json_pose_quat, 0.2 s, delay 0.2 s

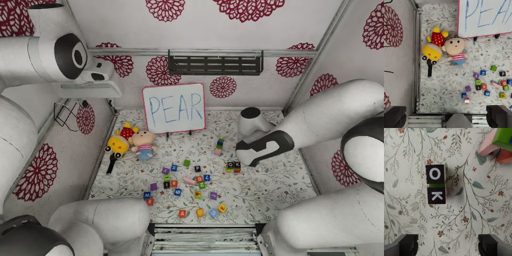R 337 -204 136, -1 -18 -98, 100 -5 0, 58. L 331 374 466, 0 0 -100, 1 -100 0, 78. Camera -125 62 888, 64 -1 -77, 0 -100 0
{"right": {"position": [0.337, -0.204, 0.136], "rotation": [0.060, 0.722, 0.686, -0.065], "gripper": 0.058}, "left": {"position": [0.331, 0.374, 0.466], "rotation": [0.001, 1.000, 0.007, -0.002], "gripper": 0.078}}

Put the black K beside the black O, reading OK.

{"right": {"position": [0.345, -0.261, 0.192], "rotation": [0.000, 0.719, 0.695, -0.003], "gripper": 0.059}, "left": {"position": [0.330, 0.374, 0.466]}}
